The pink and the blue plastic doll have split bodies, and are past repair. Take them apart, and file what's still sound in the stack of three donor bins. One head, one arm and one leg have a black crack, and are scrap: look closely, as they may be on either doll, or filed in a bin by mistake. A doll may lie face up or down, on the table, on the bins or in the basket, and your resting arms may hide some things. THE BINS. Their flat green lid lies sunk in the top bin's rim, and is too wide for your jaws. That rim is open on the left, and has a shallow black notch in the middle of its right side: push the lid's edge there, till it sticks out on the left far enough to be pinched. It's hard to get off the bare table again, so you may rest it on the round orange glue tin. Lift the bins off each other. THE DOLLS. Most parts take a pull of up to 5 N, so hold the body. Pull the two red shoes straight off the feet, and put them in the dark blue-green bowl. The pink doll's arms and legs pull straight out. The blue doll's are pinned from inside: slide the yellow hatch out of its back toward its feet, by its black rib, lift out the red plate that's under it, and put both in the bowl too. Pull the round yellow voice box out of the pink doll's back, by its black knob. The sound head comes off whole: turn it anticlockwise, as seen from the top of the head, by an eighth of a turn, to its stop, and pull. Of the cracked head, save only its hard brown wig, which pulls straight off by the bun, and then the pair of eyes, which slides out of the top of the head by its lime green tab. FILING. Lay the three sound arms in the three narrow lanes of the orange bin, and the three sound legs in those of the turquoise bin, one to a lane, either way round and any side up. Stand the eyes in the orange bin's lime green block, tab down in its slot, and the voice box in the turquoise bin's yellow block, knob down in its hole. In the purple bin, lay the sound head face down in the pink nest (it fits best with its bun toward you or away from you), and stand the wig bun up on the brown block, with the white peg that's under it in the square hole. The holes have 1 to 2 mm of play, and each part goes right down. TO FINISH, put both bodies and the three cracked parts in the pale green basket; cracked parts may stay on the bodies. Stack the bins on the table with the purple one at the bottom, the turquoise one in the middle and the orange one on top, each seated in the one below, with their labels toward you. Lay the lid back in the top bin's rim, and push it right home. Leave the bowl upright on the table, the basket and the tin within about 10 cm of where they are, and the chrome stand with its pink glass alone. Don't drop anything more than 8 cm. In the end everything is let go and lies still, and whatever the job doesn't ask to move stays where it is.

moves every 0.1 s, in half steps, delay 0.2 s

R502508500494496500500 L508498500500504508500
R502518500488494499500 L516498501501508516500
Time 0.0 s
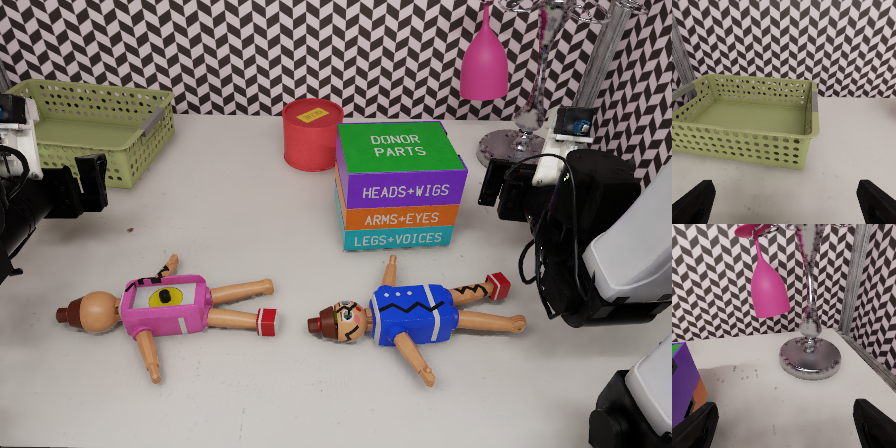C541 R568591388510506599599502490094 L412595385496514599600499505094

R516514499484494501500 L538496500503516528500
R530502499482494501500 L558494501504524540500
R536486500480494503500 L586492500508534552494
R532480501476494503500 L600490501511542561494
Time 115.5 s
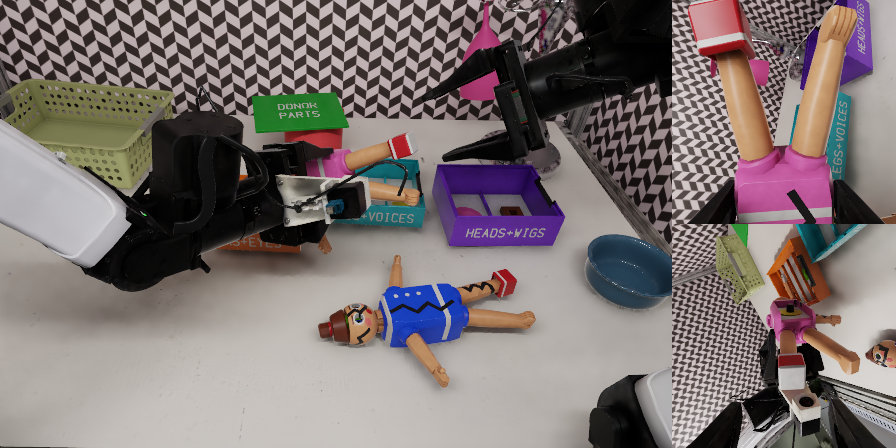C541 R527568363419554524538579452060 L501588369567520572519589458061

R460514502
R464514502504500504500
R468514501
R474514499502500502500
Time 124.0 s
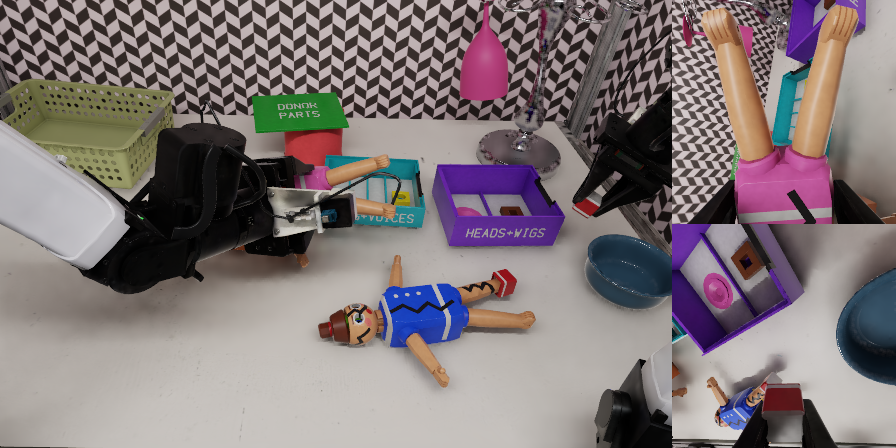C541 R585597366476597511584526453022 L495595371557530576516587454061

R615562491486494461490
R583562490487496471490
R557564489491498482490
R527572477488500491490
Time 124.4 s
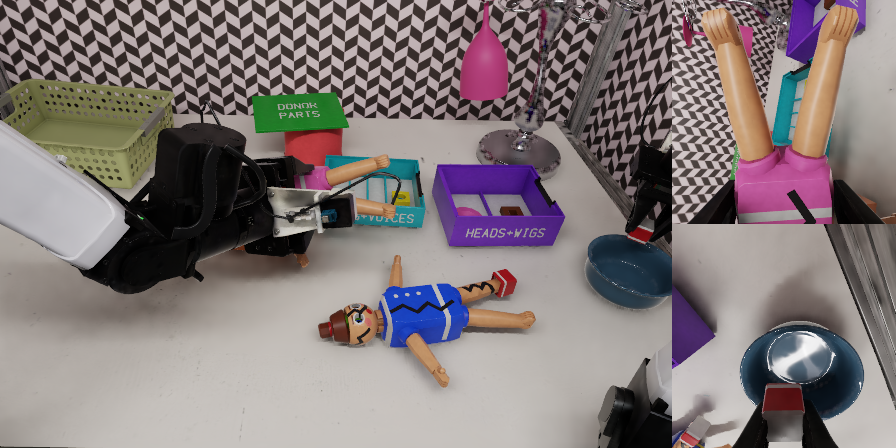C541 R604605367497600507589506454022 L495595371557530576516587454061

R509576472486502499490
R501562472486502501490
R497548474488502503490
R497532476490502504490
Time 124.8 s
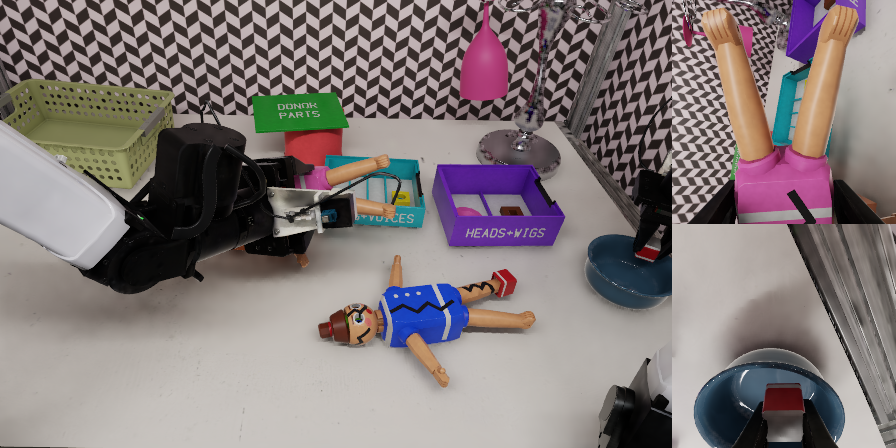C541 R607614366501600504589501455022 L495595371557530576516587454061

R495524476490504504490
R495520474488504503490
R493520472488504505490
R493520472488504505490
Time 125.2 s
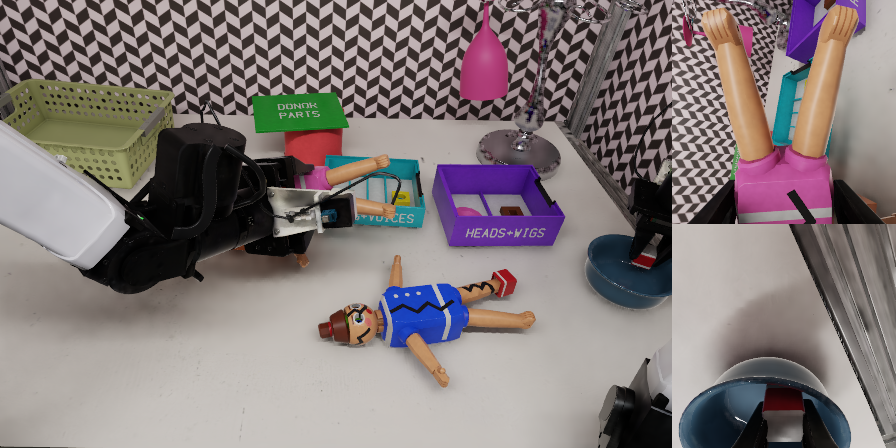C541 R607616367501600505590501456022 L495595371557530576516587454061

R493520472488504505490
R495518474488504503514
R497510480490504504510
R497504486494502502508
R496500490
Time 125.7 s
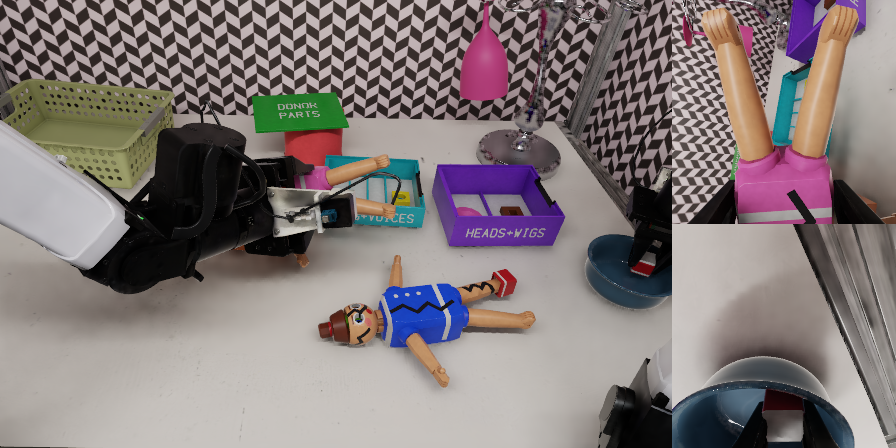C541 R607618365500600502589500455033 L495595371557530576516587454061

R496500494
R498498496
hold
hold
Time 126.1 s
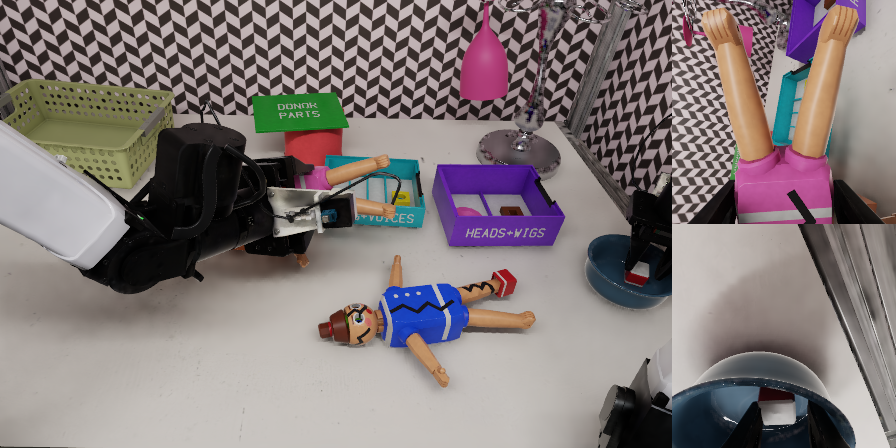C541 R607619363500600500589500455032 L495595371557530576516587454061

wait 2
R500494500 L500496498506504506490
R498490498 L502492494512508511490
R496478496 L507482486521514519490
R494466494 L509472476529520525490
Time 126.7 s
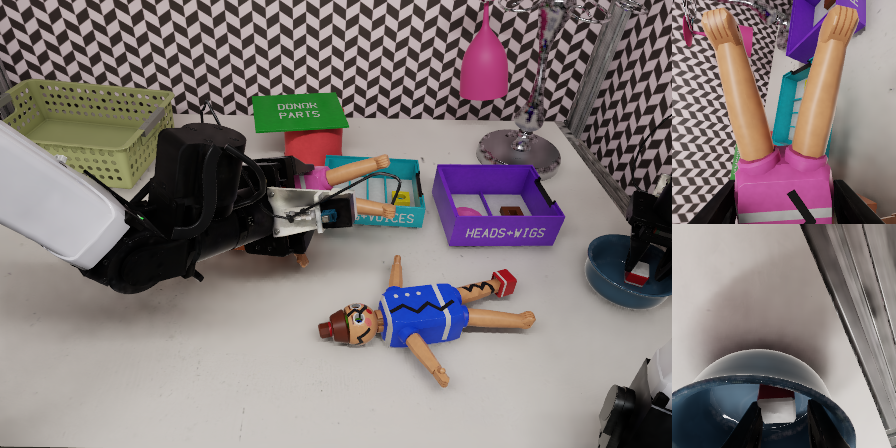C541 R607619363499600499589500454032 L495595371557530576514588455061

R496452500502496500500 L514460463541528532490
R498440508504494500500 L514456453548532536490
R484434509506482502500 L513464445550534538490
R468434505508470504500 L511472442552534538490
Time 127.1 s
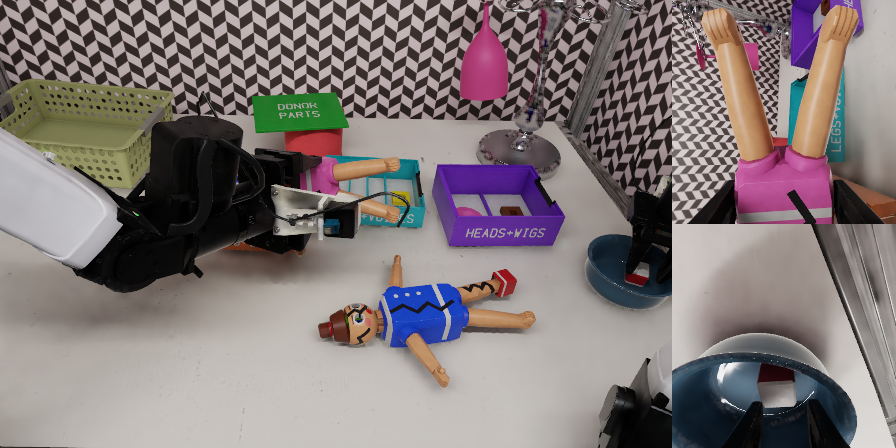C541 R606616361498600496589500454032 L498589368561524575500595469061

R438428493510454506500 L508494450543530532490
R418422492512442511500 L506510458537526526490
R394414493515430513504 L503524472523518519490
R380412489513424515500 L501530480515512513490
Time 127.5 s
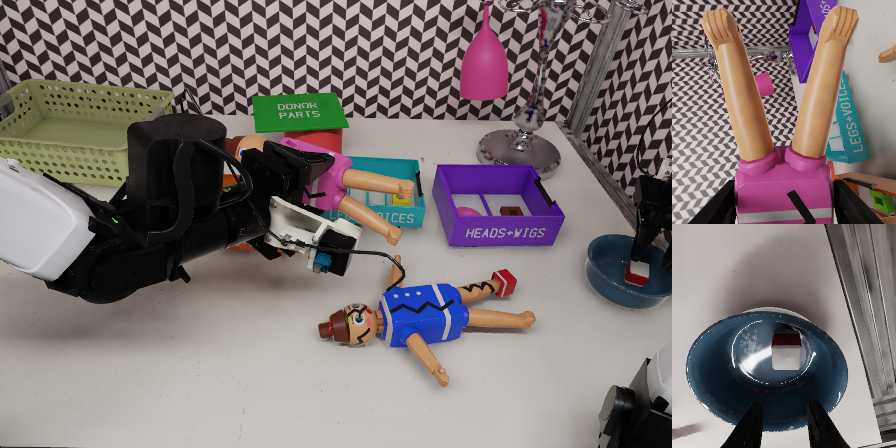C541 R601607360498600498595502467032 L499586362568520570481598490061

R373412484513422517507 L501526486510508508490
R371412484513420517505 L501524488506506506490
R370412486515422517506 L500524490502506504490
R368412488517422517500 L500522490502506504490
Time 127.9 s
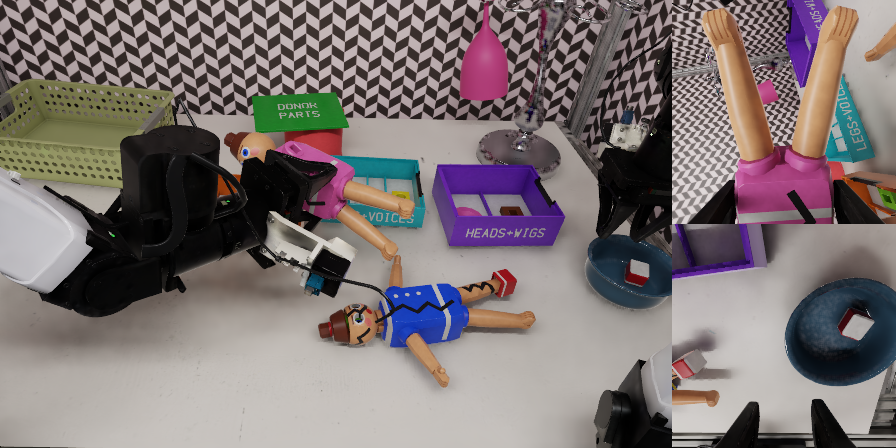C541 R583596358493600500600507504039 L499587360570519569477597496061

R365418486517424517505 L500522492500506504490
R363420486517426517500 L498524492500506504490
R361426486515430517506 L498524492500504504490
R356430487515432517505 L498516496
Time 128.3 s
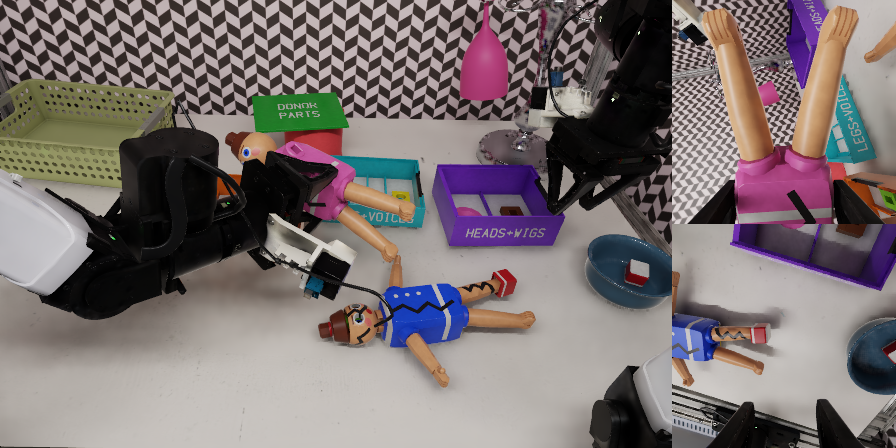C541 R563585356487599502590511542045 L500588359571519568477597497061

R352440487515436517506
R346450489515440517500 L500494502
R348470491511448517500 L500492502
R350484493507456514500 L500496502
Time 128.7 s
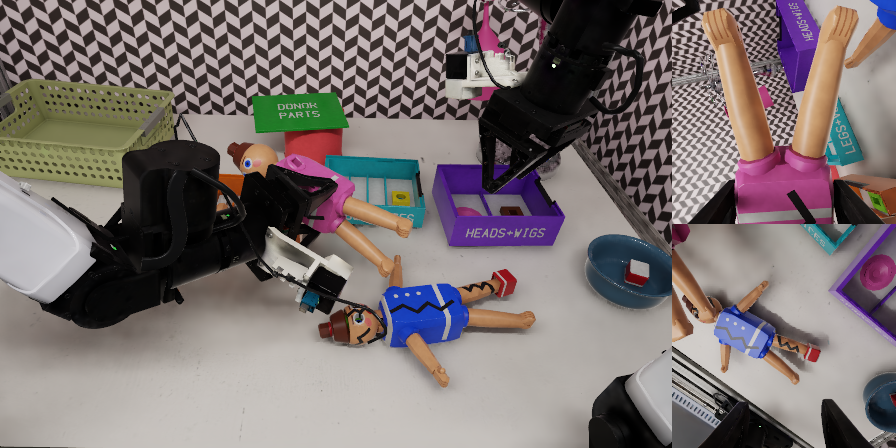C541 R541576354481598504569510571052 L499590359571520567475597498061

R372500496505470512500
R390506499505480512500
R420504504505488512500
R438502507505494512500
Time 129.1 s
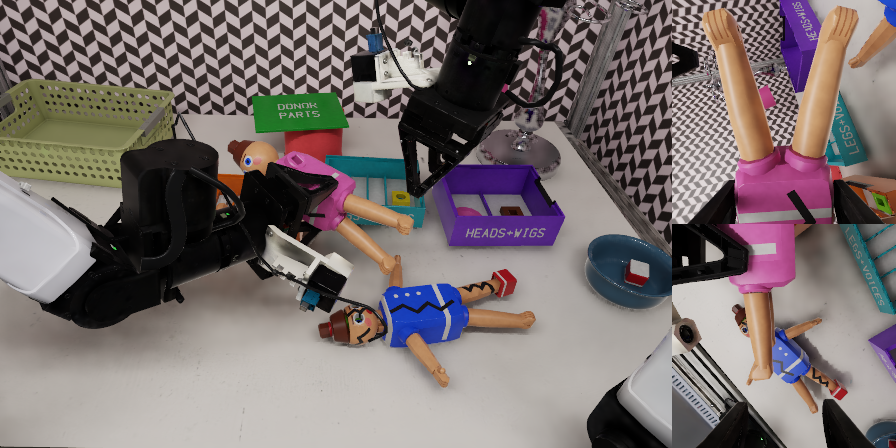C541 R522577351480598499552511585052 L500590359571519567476597498061

R456496510505496512500
R466492508506498510500
R474490507504496510500
R474492507504496510500
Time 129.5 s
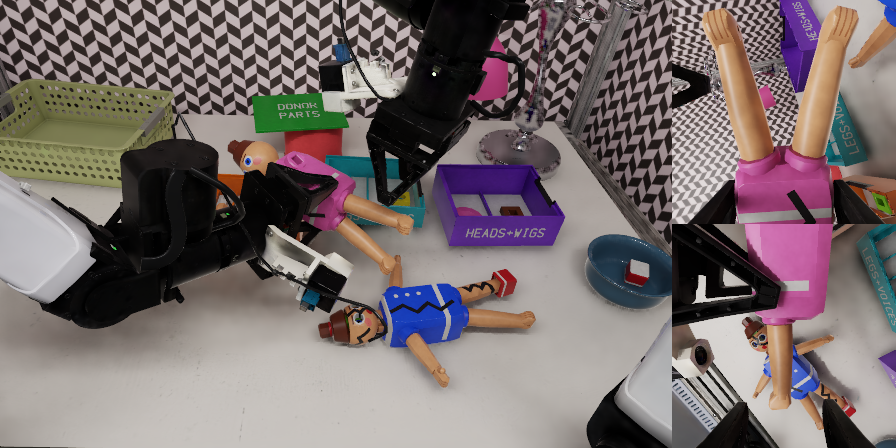C541 R518579351479598500551511585052 L500590359571519567476597498061

R476492507504496510500
R476490505504496510500
R478492505502496508500
R482492503502496506500
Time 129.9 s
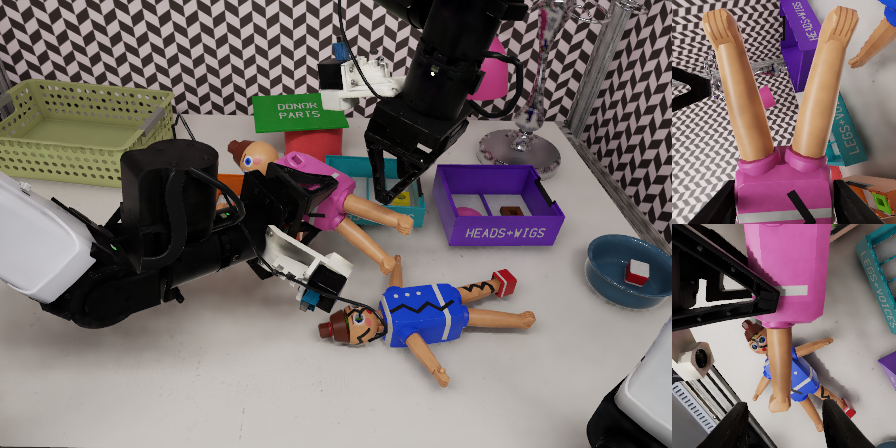C541 R517579351478597500551511585052 L500590359571519567476597498061

R488494503
R496496500
hold
hold
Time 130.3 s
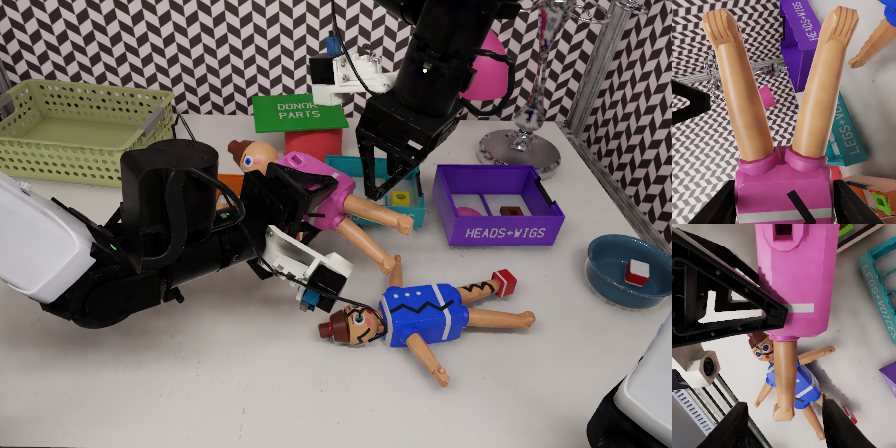C541 R514578352475597500549512586052 L500590359571519567476597498061

hold
R498510504504502500500
R494522508508502502500
R492538506506502500500
R494550502
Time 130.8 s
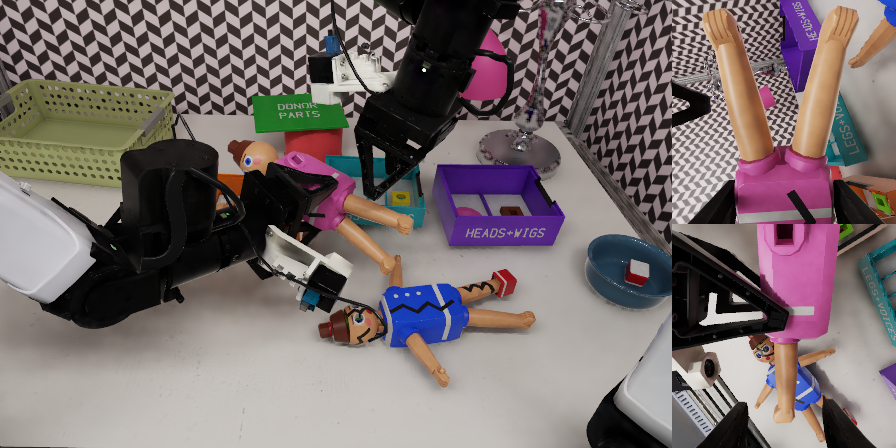C541 R513578352474596502549512587052 L500590359571519567476597498061

R496544500
R498542500
R502534498502504498500
R504526498
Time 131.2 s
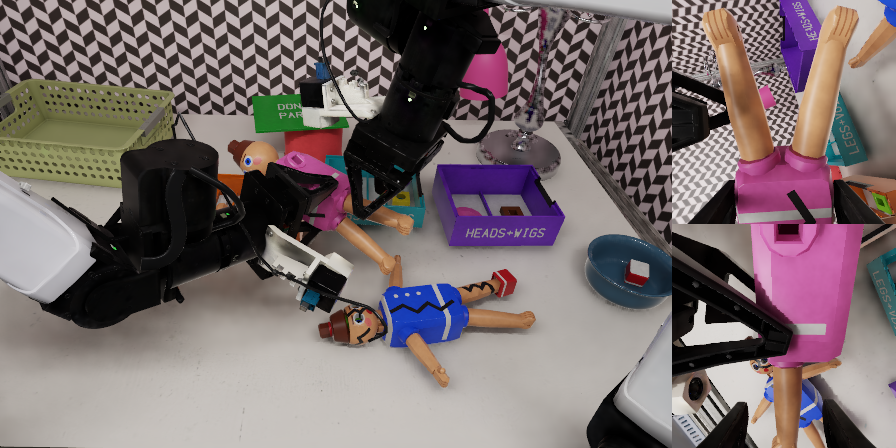C541 R511586352474597501548512587052 L500590359571519567476597498061

R506514500
R508510498
R510508496
R510506494
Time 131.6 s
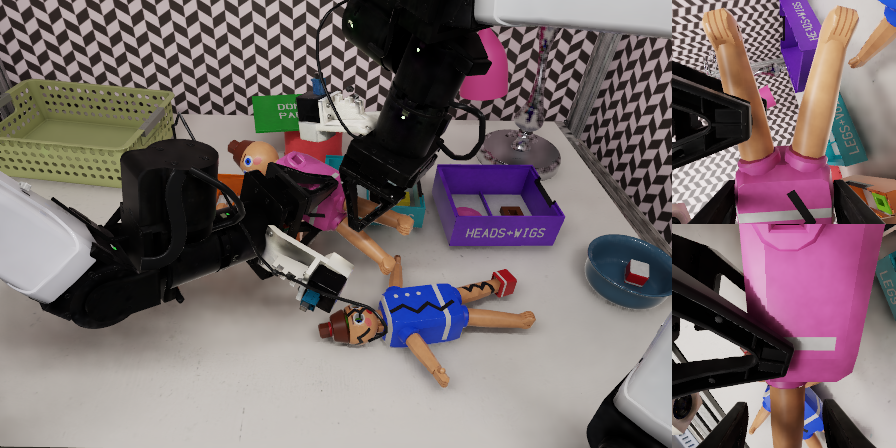C541 R511589352474596501549512587052 L500590359571519567476597498061

R512506495
R512506493
R510504494
R508500498
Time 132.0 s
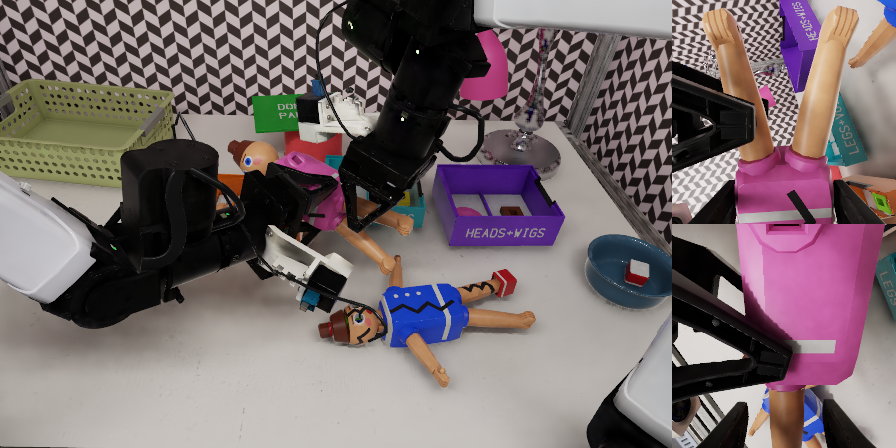C541 R511590352474597501549512586052 L500590359571519567476597498061

R504498500
hold
hold
hold
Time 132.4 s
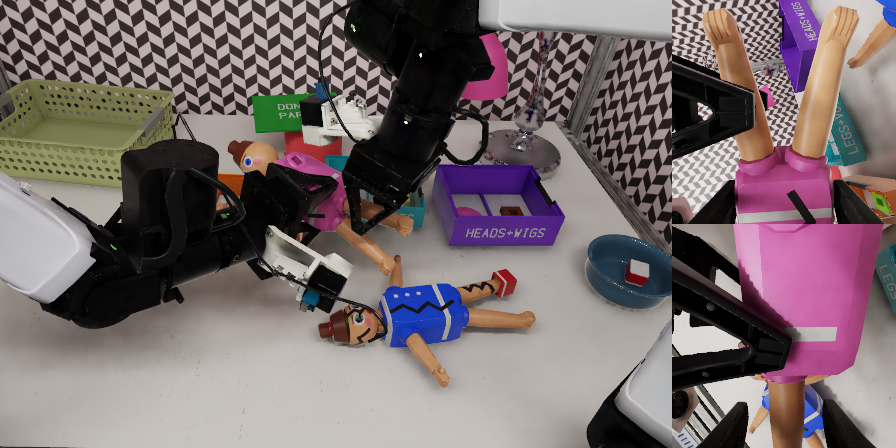C541 R512589351475597502550511586052 L500590359571520567476597498061

hold
hold
R500500500500500500460
R500500500500500500460
R500500500500500500467
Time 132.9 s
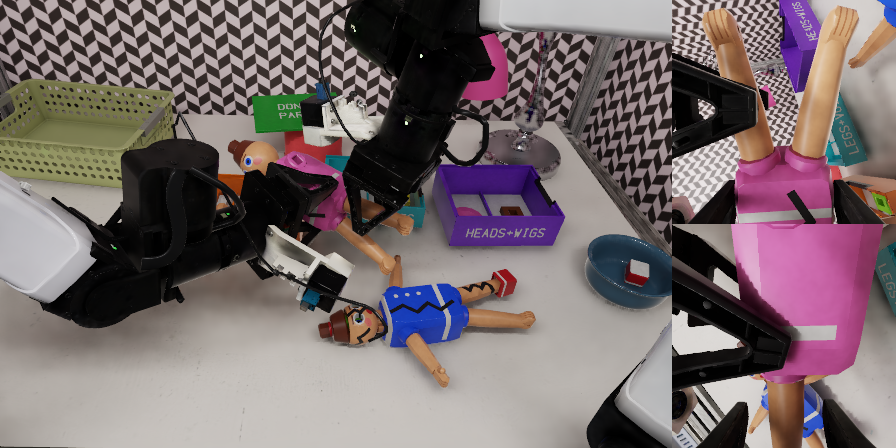C541 R512590351475597502550511586033 L500590359571519567476597498061

R500500500500500500481
R500500500500500500482
R500500500500500500482
hold
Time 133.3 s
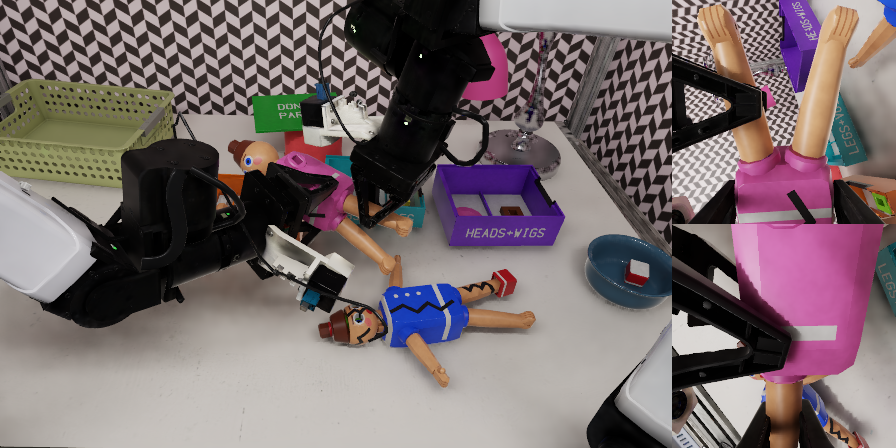C541 R512590351475597502550511586019 L500590359571519567476597498061

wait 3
R506502494496500496490 L496500504500496500490
R515504489494500492490 L490500508500494502490
R523504481491500488490 L483502513500488502490
R531506475489500485490 L477504519500484504490
R539508468485500481490 L471504525500480504490
R548510460481502477490 L463506530500476504490
R556512452479502475490 L456508536500472504490
R560512449475502471490 L450508542500468506490
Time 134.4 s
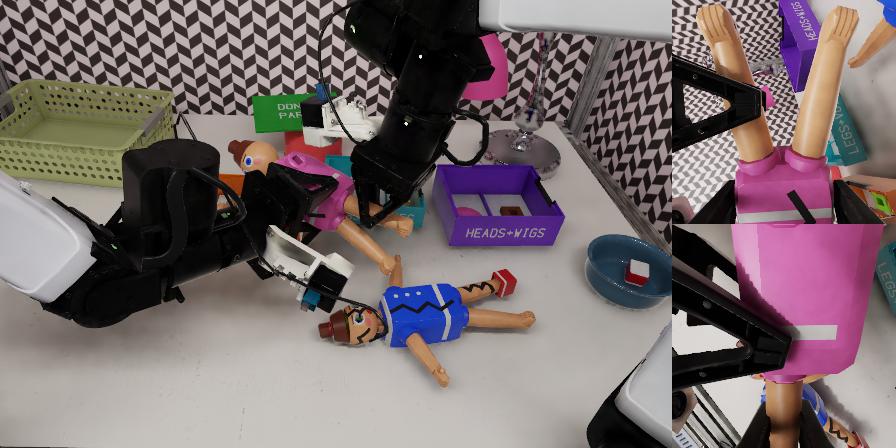C541 R512590351476597502550510586019 L500590359571520567475597498061

R562512447475502471490 L448508544500468506490
R560512447475502471490 L446506544500466504490
R556512448477502475490 L448504544502466504490
R548510452479500477490 L452500540502470502490
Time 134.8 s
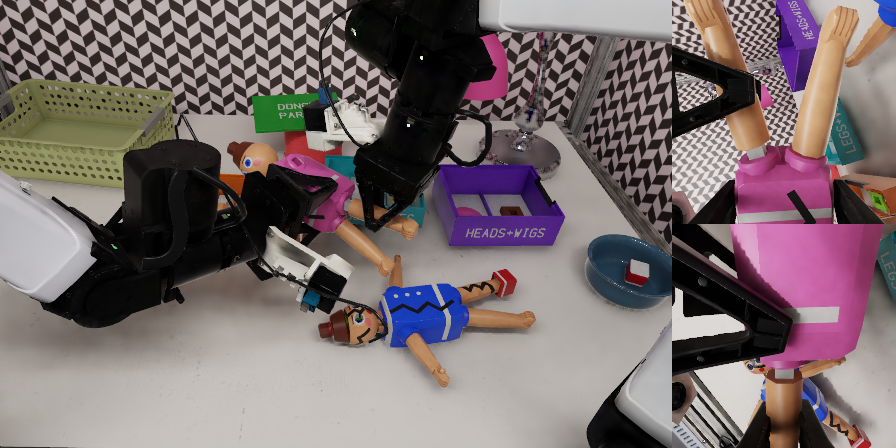C541 R515590350480598501551510585019 L499591359570522568474596496061

R534506467485500485490 L467496525502480500490
R521498483490500492490 L486496509500490498490
R515498489494500496490 L492496504
R512498491494498496490 L494496502
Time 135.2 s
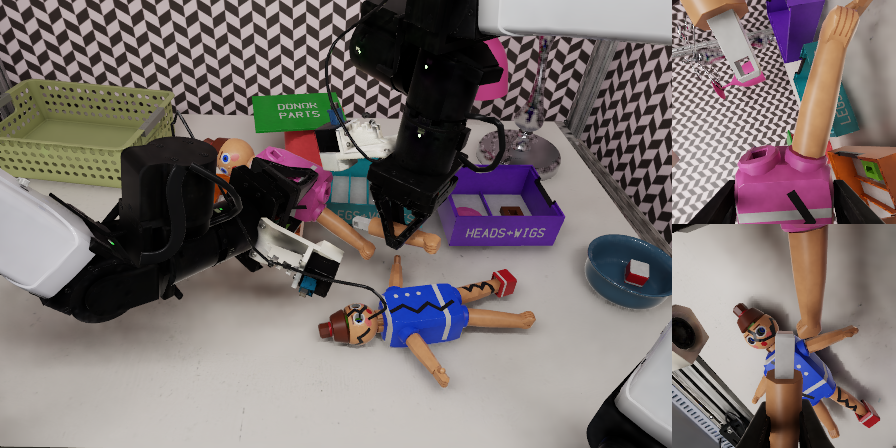C541 R519592345488599494552512584019 L493591364560522577472596494061

R508498494 L496498500
R504498496
hold
hold
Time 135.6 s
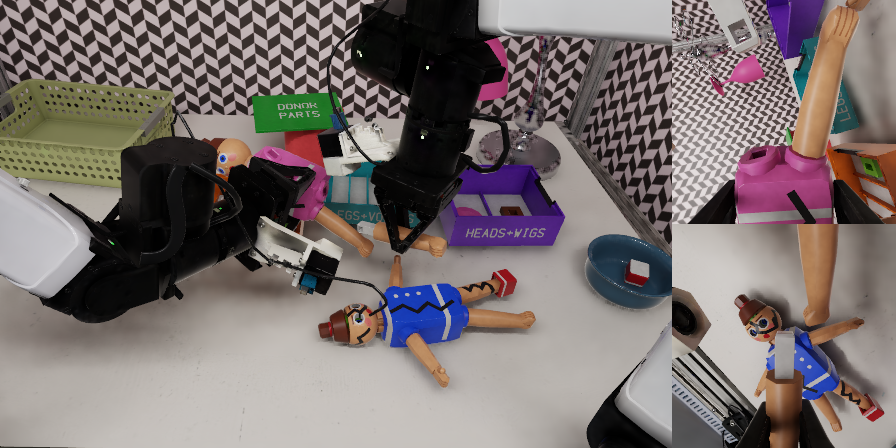C541 R521592344490599491553513584019 L493591365559522578473596493061

R498498504
R498498504
R498498504
R498498504
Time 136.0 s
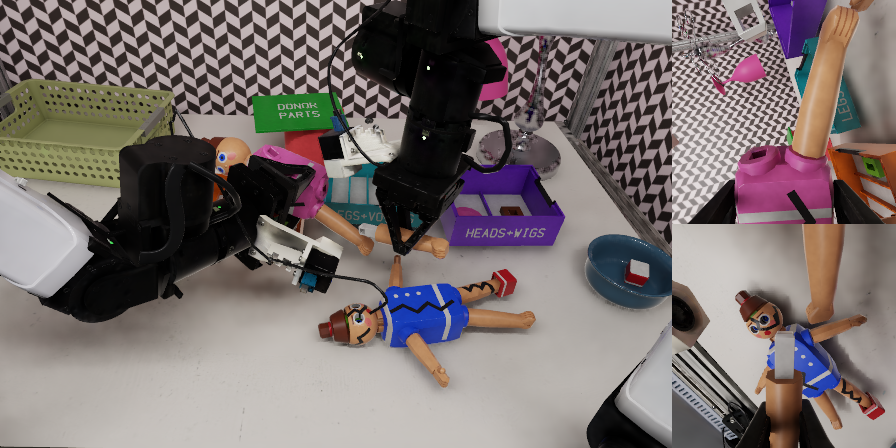C541 R521592343490599491552513585019 L493591365559521578474596494061

R498498504
R498498504
hold
hold
